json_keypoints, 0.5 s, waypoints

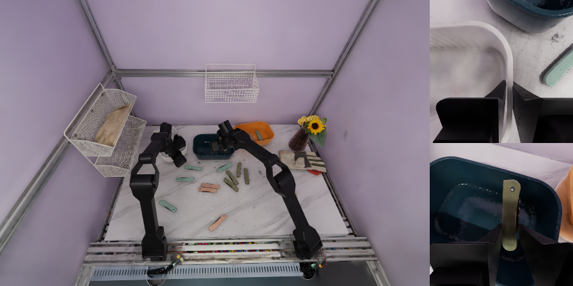R 518 11 76, 52 20 -83, 33 -94 -1, 19. L 469 271 51, 30 -20 -93, -81 -57 -13, 3. Camera -123 84 881, 63 -2 -77, -2 -100 1
{"right": {"points": [454.9, -12.3, 175.6, 511.2, 29.4, 76.3, 524.0, -7.1, 75.7]}, "left": {"points": [433.0, 295.8, 162.9, 459.6, 264.9, 49.5, 478.1, 278.0, 52.6]}}

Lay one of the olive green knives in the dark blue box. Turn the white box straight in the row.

{"right": {"points": [460.1, -8.5, 145.6, 509.7, 36.8, 42.9, 527.5, -11.9, 43.0]}, "left": {"points": [433.0, 295.7, 164.8, 460.9, 265.7, 51.6, 477.0, 277.2, 54.3]}}
